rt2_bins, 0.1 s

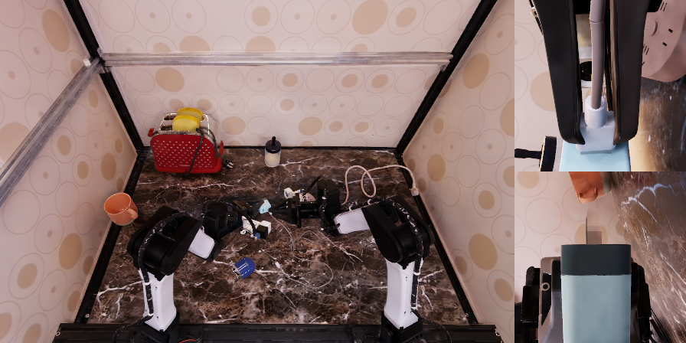R 350 7 113, 2 99 -13, -28 -12 -95, 13. L 378 50 101, 62 -77 -18, -32 -4 -95, 27. Camera -124 62 885, 64 0 -77, 0 -100 1

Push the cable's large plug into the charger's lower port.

0 131 127 126 127 128 127 255 125 126 126 130 130 126 255
